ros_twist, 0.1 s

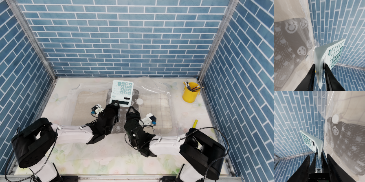R 313 -52 187, 97 15 -18, -18 1 -98, 42. L 370 32 174, 96 -18 -23, 22 -4 97, 23. Camera -143 -75 885, 65 -1 -76, 0 -100 1

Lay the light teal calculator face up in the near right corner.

right_twist: {linear: {x: 0.046, y: 0.028, z: -0.014}, angular: {x: 0.05, y: 0.01, z: 0.03}}
right_gripper: {position: 0.042}
left_twist: {linear: {x: 0.000, y: 0.000, z: 0.000}, angular: {x: 0.00, y: 0.00, z: 0.00}}
left_gripper: {position: 0.000}
